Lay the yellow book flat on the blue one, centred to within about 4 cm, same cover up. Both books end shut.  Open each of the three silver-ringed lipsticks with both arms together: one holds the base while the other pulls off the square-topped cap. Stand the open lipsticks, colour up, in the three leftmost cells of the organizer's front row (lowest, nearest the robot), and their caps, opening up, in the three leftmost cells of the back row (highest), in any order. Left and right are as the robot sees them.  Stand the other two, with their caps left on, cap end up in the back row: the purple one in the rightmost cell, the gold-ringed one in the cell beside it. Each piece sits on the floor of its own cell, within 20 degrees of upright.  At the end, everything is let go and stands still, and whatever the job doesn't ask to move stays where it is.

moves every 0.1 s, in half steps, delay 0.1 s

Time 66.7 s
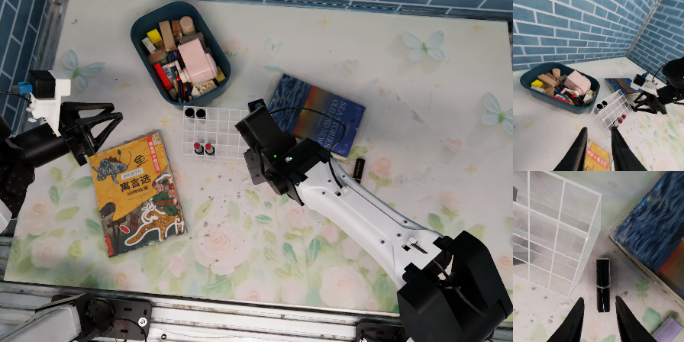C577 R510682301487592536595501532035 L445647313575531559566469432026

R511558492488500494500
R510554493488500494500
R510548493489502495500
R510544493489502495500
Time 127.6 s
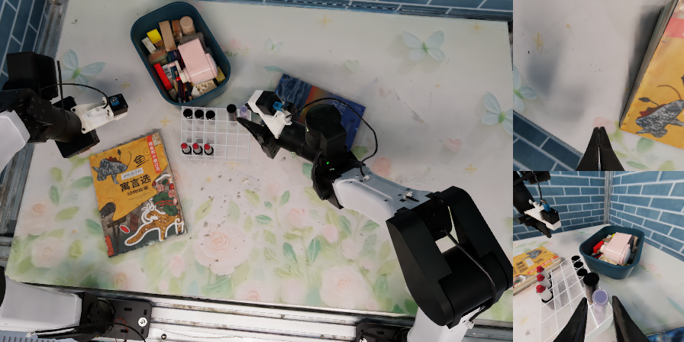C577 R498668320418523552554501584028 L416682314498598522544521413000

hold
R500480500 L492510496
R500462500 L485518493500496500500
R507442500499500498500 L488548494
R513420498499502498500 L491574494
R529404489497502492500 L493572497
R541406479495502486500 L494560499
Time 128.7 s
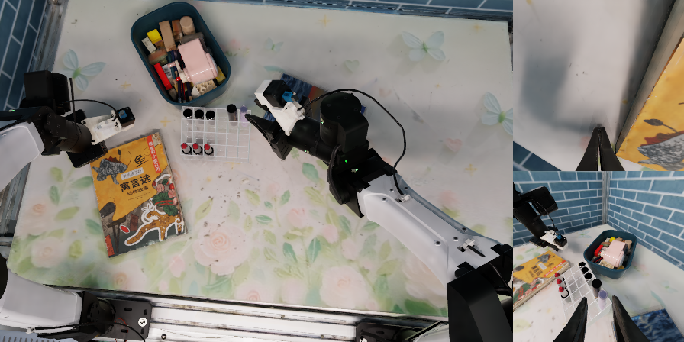C577 R503653315422532553557502582028 L415693311497597522545521413000

R481518428472520491500 L505514438496500501500
R480514433474524494500 L502512436496496501500
R483504441476528497500 L499512432494496499500
R487496446478532500500 L499514425492496499500
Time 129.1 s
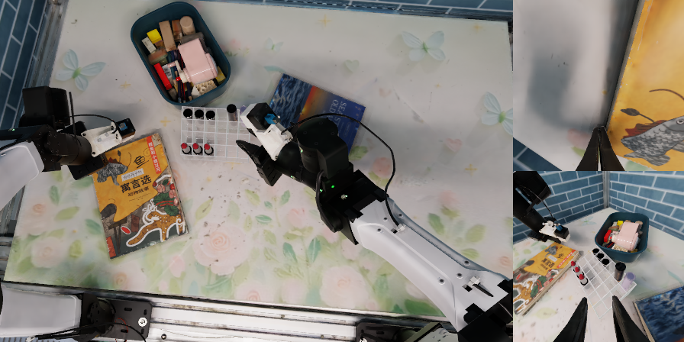C577 R498658303428544553562510577028 L416693305497597525544524414000

R487494446478532500500 L502514416492496499500
R487496446478532500500 L503514413489496498500
R485496447480534499500 L507514412489496498500
R487498446480534499500 L511514414488498496500
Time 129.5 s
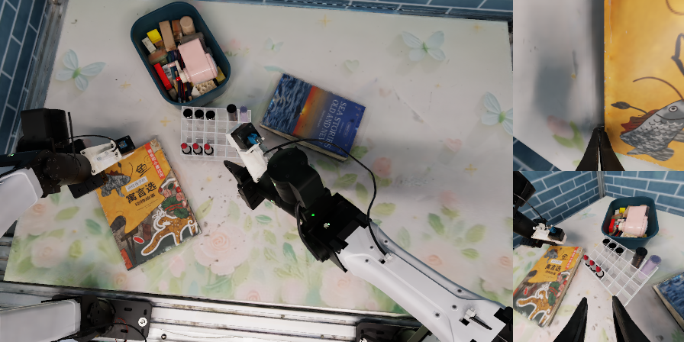C577 R493659293434551556571517568028 L416693296496596526545525414000

R490500446480534499500 L515516409486500498500
R492498447478534500500 L519518404485500496500
R492494450478534500500 L523520396481502497500
R487488450481534501500 L527520391478504496500
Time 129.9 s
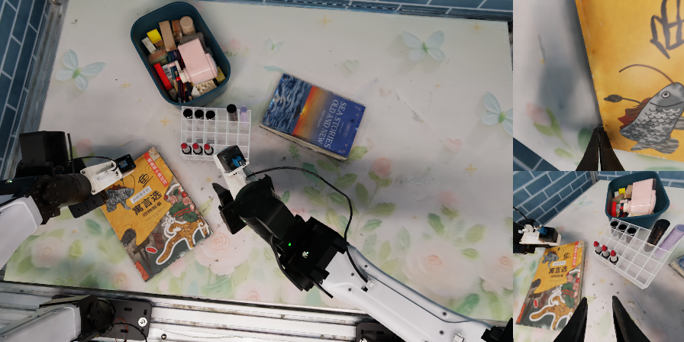C577 R488664282443559557579522557028 L417693287496596527545526414000

R482480454482534503500 L532522388475506496500
R481478455482534503500 L533524382472506495500
R482486454481536501500 L521520417478504496500
R484498453479536498500 L509516450485500496500
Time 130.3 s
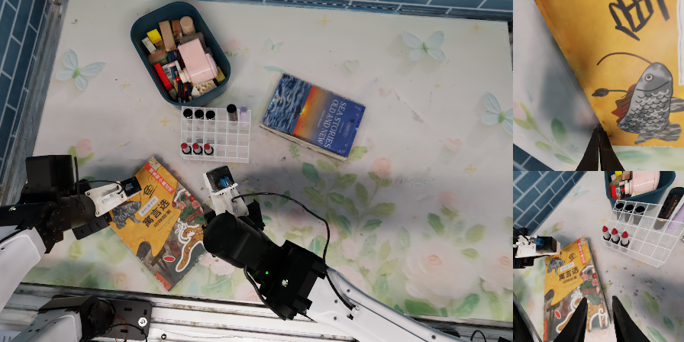C577 R483663273449564557585528544028 L421693276496597525541524412000

R487508453479534495500 L489506491489490495500
R494512456481532494500 L474494518495484496500
R502508467484528494500 L471490528496484498500
R499504467485526496500 L476462524499488498500
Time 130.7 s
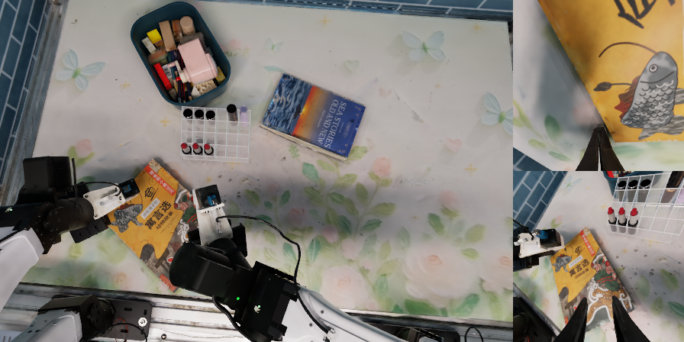C577 R478665264457571556590532530028 L419692276497597522544521413000

R495502465485526496500 L483434517499492498500
R493500469488522494500 L489436508499494498500
R491502462487524495500 L506458501489504488500
R492504457485526493500 L521486492475514478500
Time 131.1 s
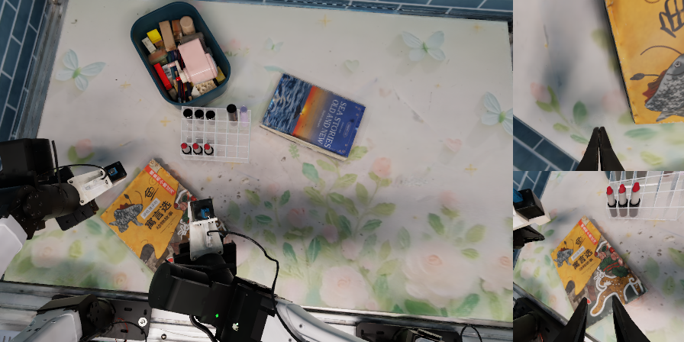C577 R475666257462575554592533519028 L416684281496597525547524415000

R489506449483528493500 L531500493467522470500
R488506445482530491500 L538502495466528465500
R493512449482530491500 L543498495467530462500
R499516452480532489500 L546496492467530462500
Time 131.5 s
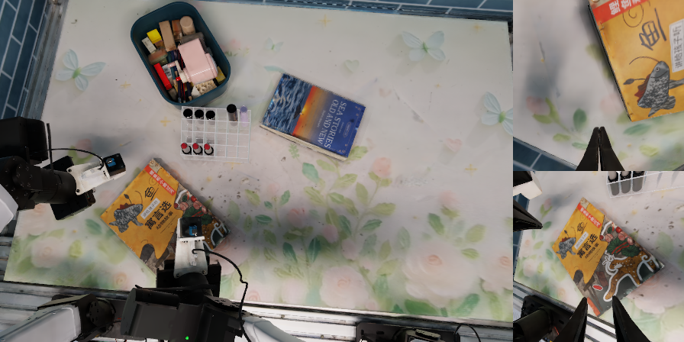C577 R468668248468581549594534504028 L420683283510599510539505408000

R508526463480530489500 L548494491465530461500
R512528472482528488500 L545494488468528464500
R516524481486522490500 L540494484473522468500
R515520487487518492500 L535494480476518473500
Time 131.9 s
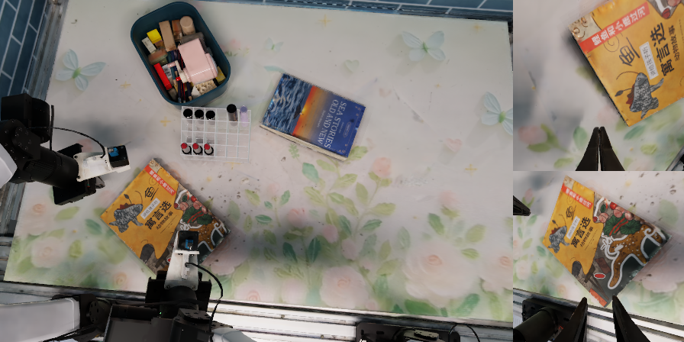C577 R467673243475585546594532490028 L424683285523597496527490404000

R513516491490512492500 L530494479478514476500
R511514495490510492500 L526494482481512479500
R510512498491508494500 L523494484482510481500
R512512499493508493500 L521494485483510483500
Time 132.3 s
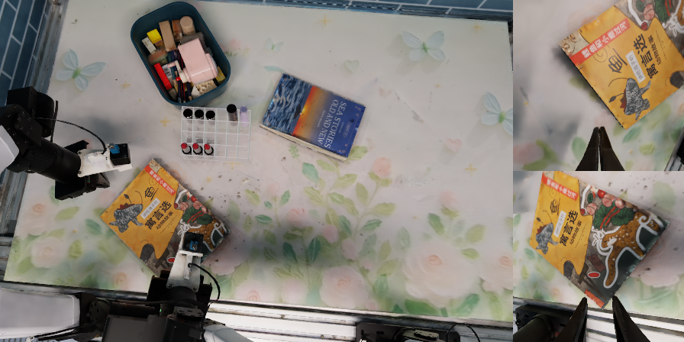C577 R467677242479588543594531483028 L427682285530595488520481404000

R513512501493508493500 L521494485483510483500
R511512502493506493500 L521494485483508483500
R511506502495504493500 L520494484485506486500
R511498502498504494500 L517494483488504489500
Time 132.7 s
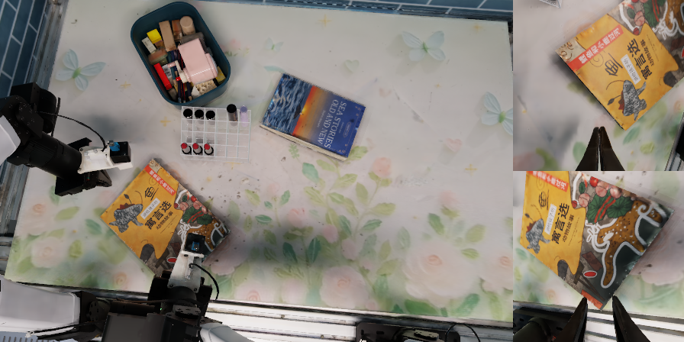C577 R467679241481589540593529479028 L428682286533593483515477404000

R511494505498502494500 L516494481489502491500
R511494505498502494500 L515494483490502490500
R511494505498502494500 L514496485492502491500
R512494506500502493500 L511496488493500493500
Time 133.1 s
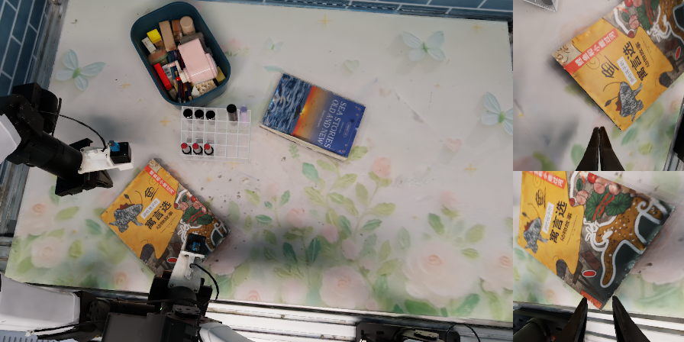C577 R467680241481590540593529478028 L429682284536591480513474404000

R511494505501502494500 L507498493494500495500
R511498505 L504498495
R508500504
R505500504
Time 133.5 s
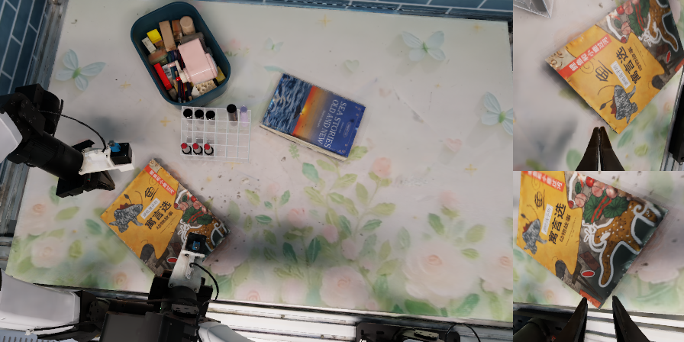C577 R468679241483590539594527478028 L430681283538590478512472405000

R501498504
hold
hold
R500500503500500500538 L498502501501500502540
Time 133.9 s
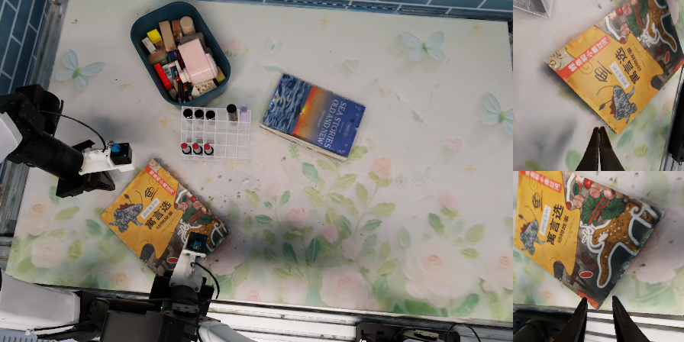C577 R468679241484591539594527478028 L430681283538590478512471405000

R500500503500500500538 L498502501501500502540
R500500503500500500521 L498502501501500502540
L498502501501500502527
L498502501501500502519
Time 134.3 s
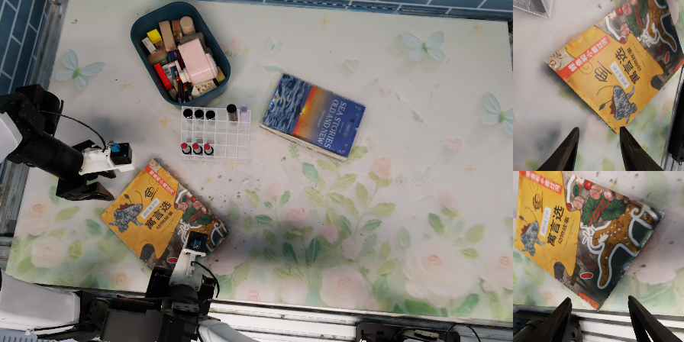C577 R468679241484590539594527477065 L430681283538590478512471405052

L498502501501500502507
hold
hold
hold
R517510500500494500500 L508510494500494500500
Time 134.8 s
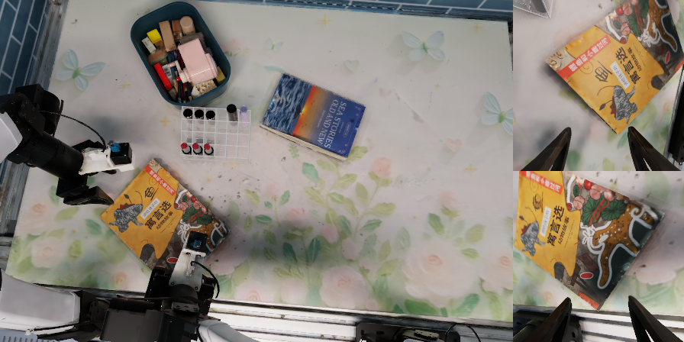C577 R468679241484590539594527477065 L430681283538590478512472405065

R531518503502488499500 L516518489500488500500
R537520504502488499500 L517518486498488501500
R516508506501490504500 L517516493503490500500
R487492506502492513500 L512514504507492500500
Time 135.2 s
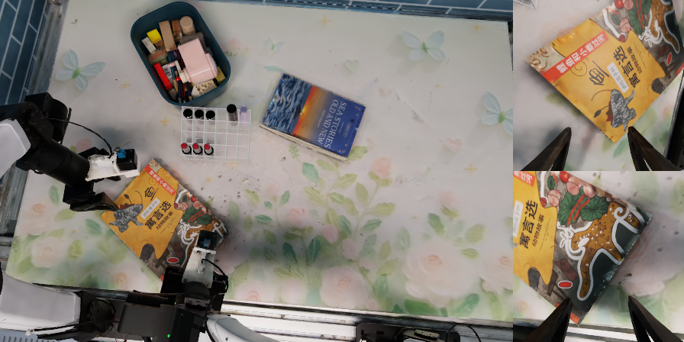C577 R474686242488591539596521480065 L432685280538590476514469406065

R479492505500494514500 L512516504506494498500
R486498500500494510500 L512514504506494498500
R490502502497496507500 L514510502505496497500
R491506504498496504500 L515508497
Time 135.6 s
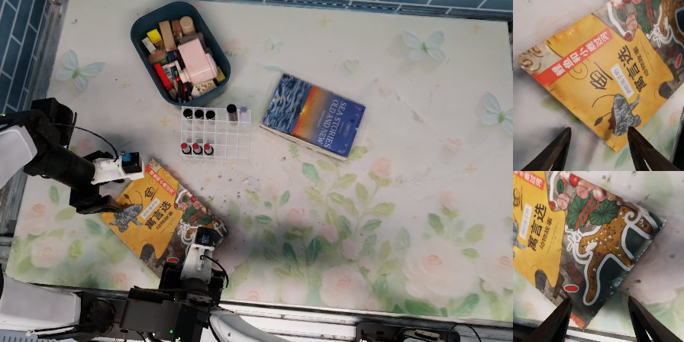C577 R472686244483590540595526482065 L433688280537590478516470406065

R491508504 L517504496
R488512504 L517504493
R487510499 L515500497
R486504498496496505500 L510500498
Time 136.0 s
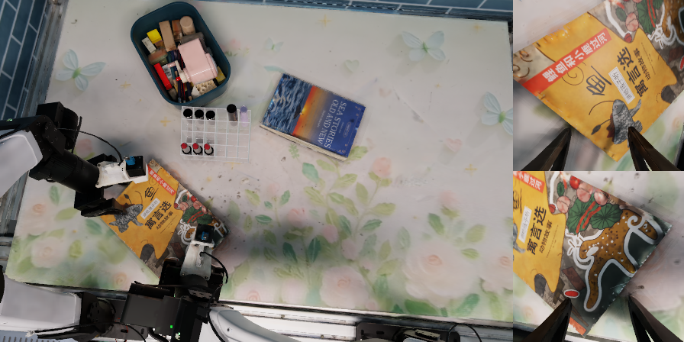C577 R471687245484590540595525482065 L434690279537590479516471406065

R488498496496496505500 L507500500
R489498495496496505500 L507500500
R489498495496496505500 L507500500
R491498494496496505500 L507500500
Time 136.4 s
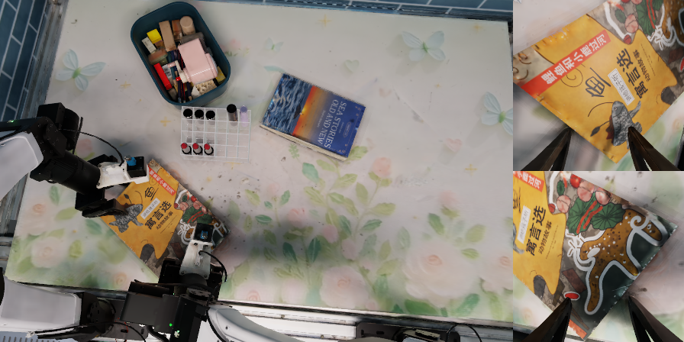C577 R471687246483590540595525482065 L435690279538590479516472405065

R492498496 L507500500
R495498496 L504498499
hold
hold
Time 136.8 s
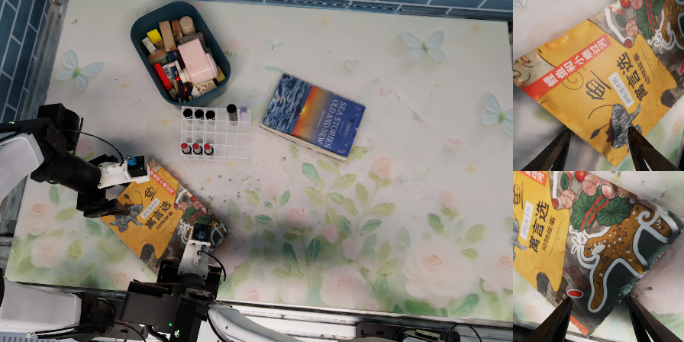C577 R470687245481590539595527483065 L435690279539590480517472406065

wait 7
R500498503 L502500496
R497498507 L505500494
R494500509 L509500492
R489500512 L510500490
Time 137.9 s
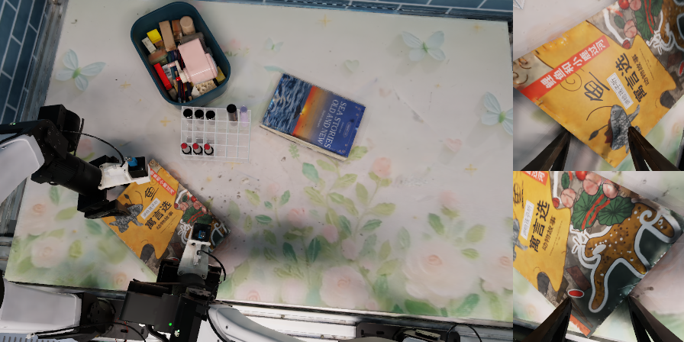C577 R470687245481590538595527483065 L436690278539590481517472405065

R481502518 L519502485497498500500
R472504522503498500500 L524504478496496498500
R462500526507500507500 L526502465487498495500
R452492533511502516500 L528500449478502489500
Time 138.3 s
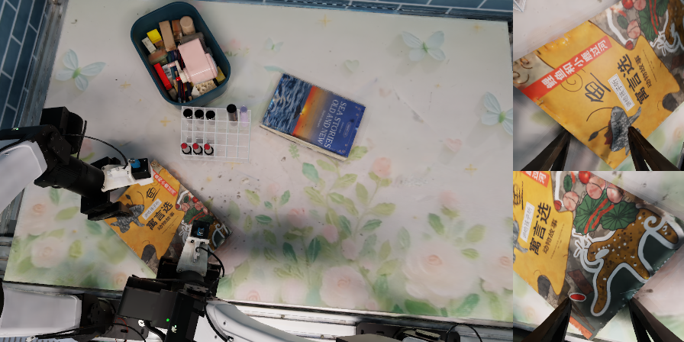C577 R470687246483591537595525483066 L437690278538591484519475405065

R441476541517504527500 L532492427464504484500
R429460549522506536500 L538486408452506477500
R428418550523502537500 L540448404450502474500
R426374551526500538500 L544408401447498473500
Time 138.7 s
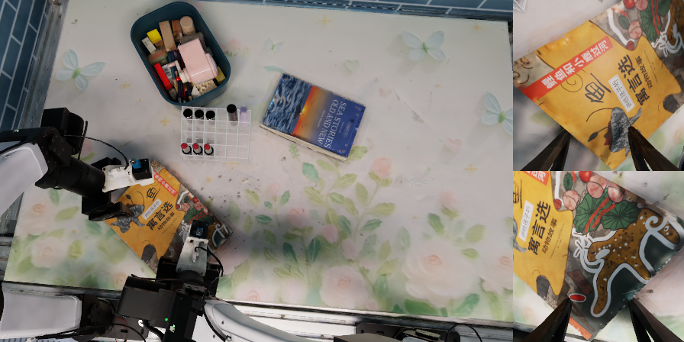C577 R469687246483591537596524483066 L437690278537591484520475405066

R436374545525484539500 L557412404458484471500
R440374539522468543500 L572428411471470472500
R440380539525458551500 L582454411479460470500
R438394543529456555500 L589474414481456469500
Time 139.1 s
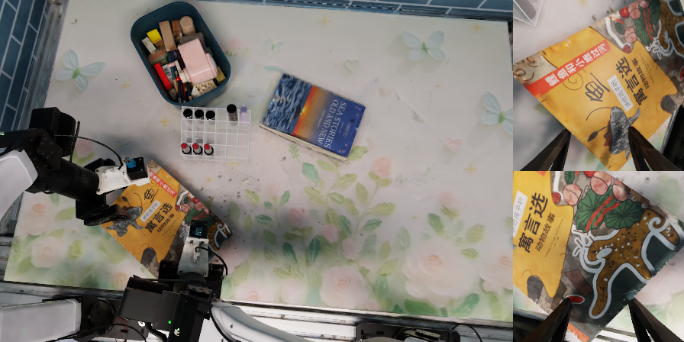C577 R473683244482592534597522492066 L439683275539591487527475407066

R439402545533454558500 L595480419478454469500
R439400542533452562500 L601478425477452467500
R453394540533450562500 L616474432479452463500
R462388536535448564500 L627472441483452461500
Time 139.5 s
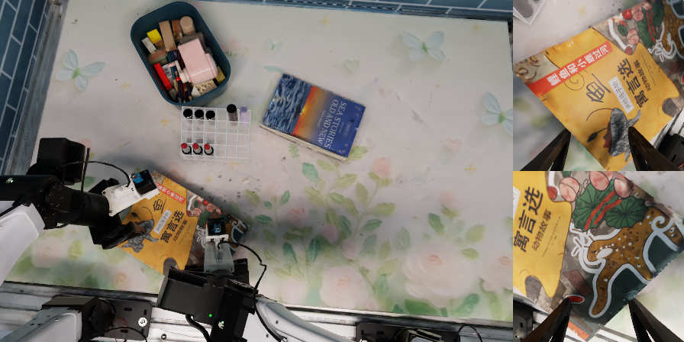C577 R485684244477593527597521511066 L446683267539592499547479414066

R476388536533450562500 L642470459489458464500
R485390535533454562500 L652466477496464466500
R491394536532458560500 L664462491498474465500
R494400536533460558500 L673460499501480463500
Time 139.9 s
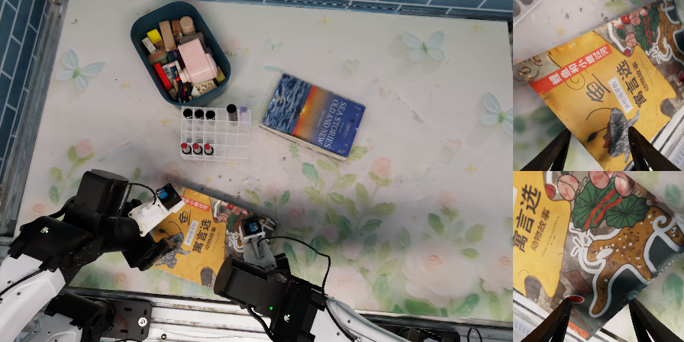C577 R504684243472594521594521527066 L462682260542591507561478424066

R504410531528462551500 L685450510504484461500
R520420522525462543500 L698442518509488457500
R526422516522460538500 L704424524510492454500
R533430509517458535500 L714402538516494450500
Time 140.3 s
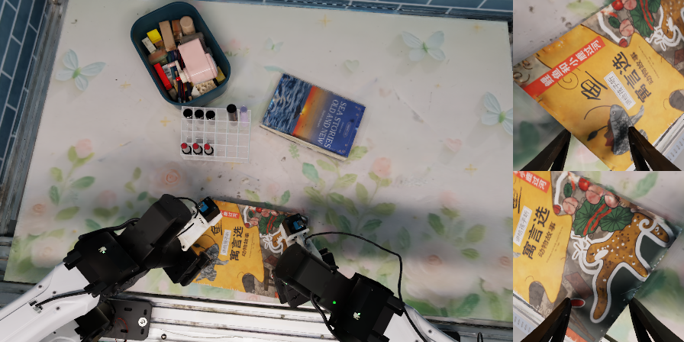C577 R523681245469592522591523535066 L478685252539592503566475429066

R534428510516456533500 L710384546519494450500
R532424512514452531500 L702380542518496453500
R529416524516450533500 L690380546516498457500
R524410534517450535500 L680384545513498462500
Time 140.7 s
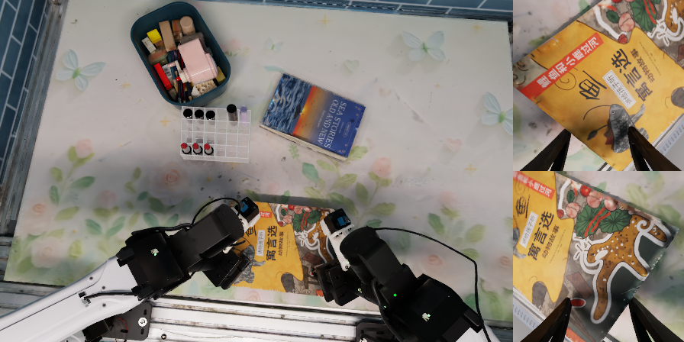C577 R541676247467592522589522539066 L496680252539592503568474432066

R518410551515452536500 L672388558514498464500
R515414560514454534500 L667392569515498465500
R507420573514456534500 L661392588517494461500
R502422584515458536500 L658390605520492459500
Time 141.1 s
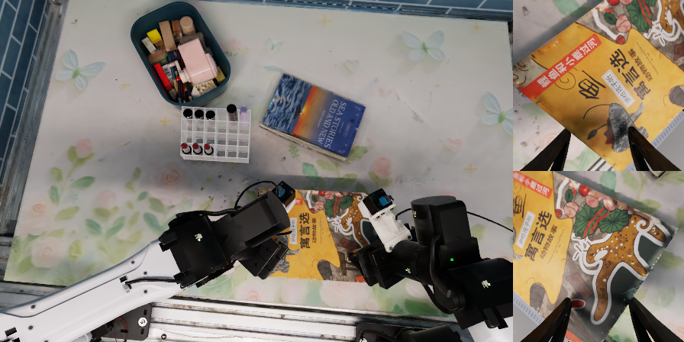C577 R557669255466592519587523543066 L511673257538592504571474435066

R492428608526460541500 L660388632528486446500
R483436626534462542500 L665384653539482437500
R466448633536460545500 L652392660544478433500
R458452636535460544500 L644394661546478434500
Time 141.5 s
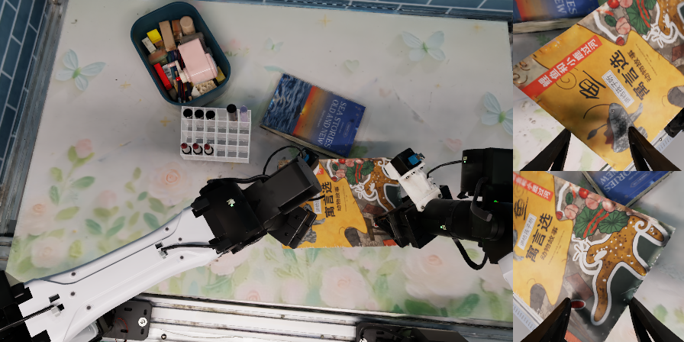C577 R567665272463590522584522550066 L522668271540591511577473442066

R443454632530458547500 L628390659548476435500
R432454623523456547500 L616384660549474437500
R412458605514454549500 L604380659550470439500
R397464586504452551500 L592380660551468440500
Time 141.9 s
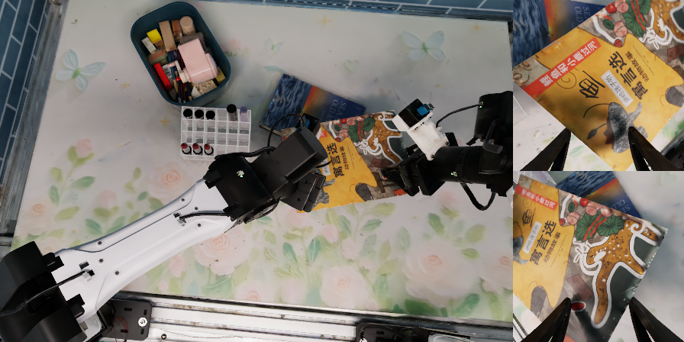C577 R571663296457586528576519562066 L527668288543587525583473452066

R382470565495452552500 L578378658552468442500
R368474553489450551500 L567378656553466443500
R362472540489454551500 L561380643553468446500
R363470534492458552500 L559382630553472446500
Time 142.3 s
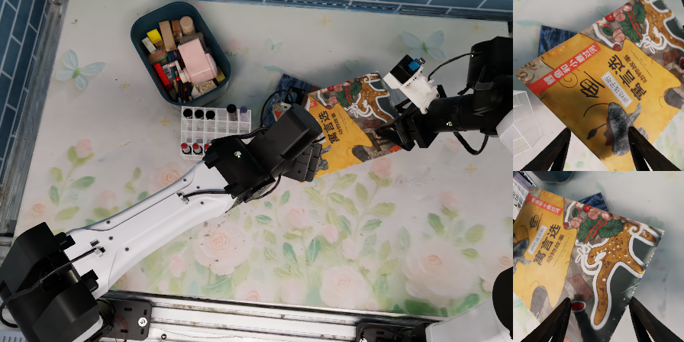C577 R568663316448581525566520573066 L525668302540583540590473465066

R377486515493466549500 L566400605548482450500
R389502504492470547500 L571422587541490454500
R399524488488474545500 L578448567532498458500
R405536486486478544500 L583462559526504460500
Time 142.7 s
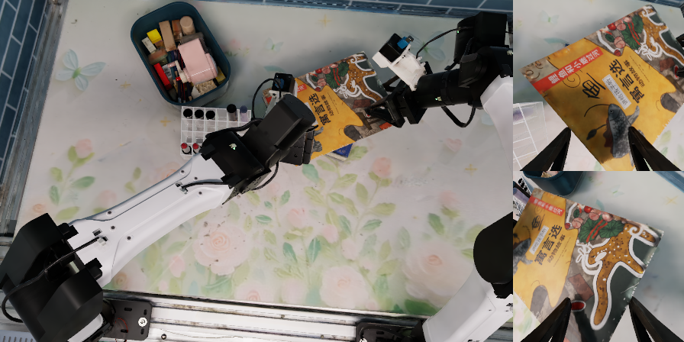C577 R564665326442578524559520578066 L523669310537580548593473474066

R407538482486480544500 L586464557523506460500
R409538478485480542500 L589464555523508460500
R409544468481480543500 L594462554522510458500
R411548460474482543500 L600460557522510455500
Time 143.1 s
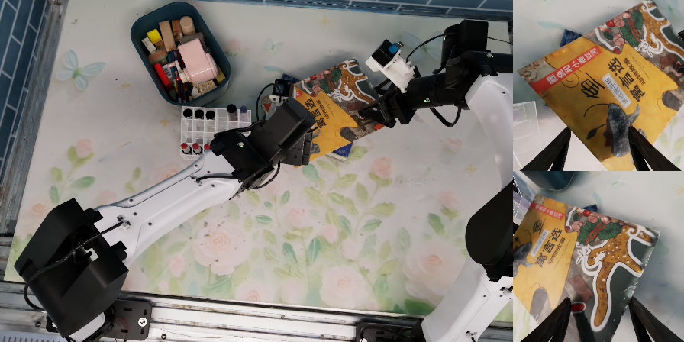C577 R563674329439577522558523578066 L523678310534583545594474476066

R440538452465488537500 L564464546517506461500
R471526447457494530500 L527468535512502468500
R494508467470500521500 L495472528510500483500
R515498494484506509500 L465486517508498501500
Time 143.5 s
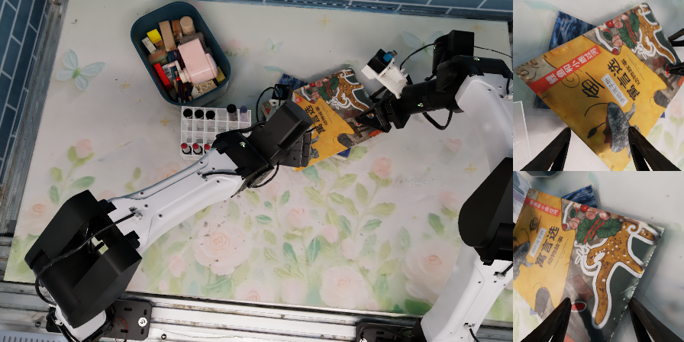C577 R564683328437576515557532576066 L523683310537583541593470476066

R519474506493506507500 L465466517509496506500
R519456513497504507500 L466442521511496505500
R515436507493502507500 L477404533514496502500
R506424498489500508500 L485380537514496500500
